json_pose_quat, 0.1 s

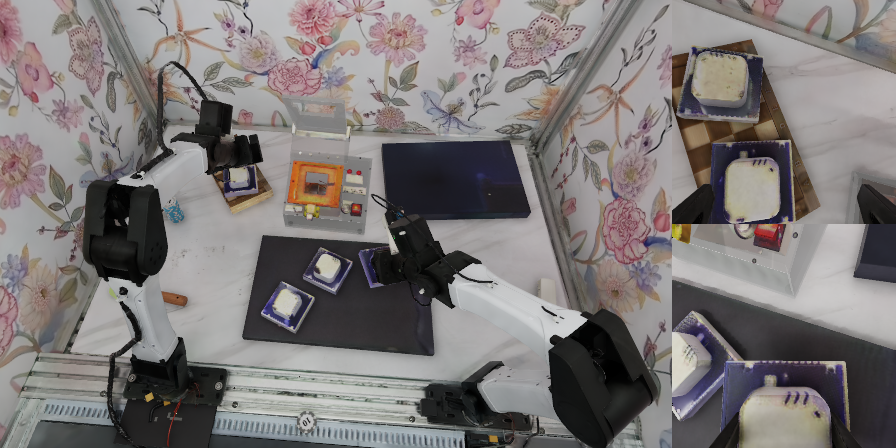R 270 -113 95, 52 33 -79, 34 -93 -16, 51. L 518 256 132, 65 -3 -76, 21 -95 21, 94. Camera -149 -29 865, 55 4 -83, 7 -100 1
{"right": {"position": [0.270, -0.113, 0.095], "rotation": [0.130, -0.935, -0.142, -0.298], "gripper": 0.051}, "left": {"position": [0.518, 0.256, 0.132], "rotation": [0.066, 0.927, 0.135, 0.343], "gripper": 0.094}}

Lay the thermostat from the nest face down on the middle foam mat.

{"right": {"position": [0.279, -0.119, 0.086], "rotation": [0.087, -0.931, -0.154, -0.321], "gripper": 0.035}, "left": {"position": [0.514, 0.268, 0.110], "rotation": [0.005, 0.937, 0.130, 0.324]}}
